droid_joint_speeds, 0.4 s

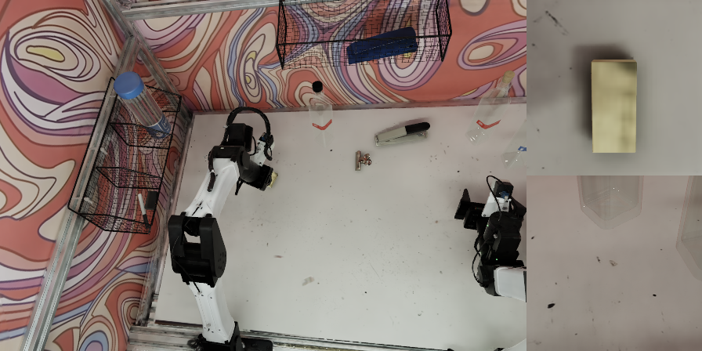R joints 1 98 25 52 8 4, 410 -320 85, 92 -13 -36, -14 -99 -1, 93. L joints -2 120 97 -51 6 20, 464 264 81, 25 -11 -96, -39 -92 0, 49. Camera -7 2 1064, 43 23 -88, 10 -97 -21

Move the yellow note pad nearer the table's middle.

[0.00, 0.00, 0.00, 0.00, 0.00, 0.00, 0.00, -0.04, 0.26, 0.10, 0.16, -0.01, -0.04, 0.49]
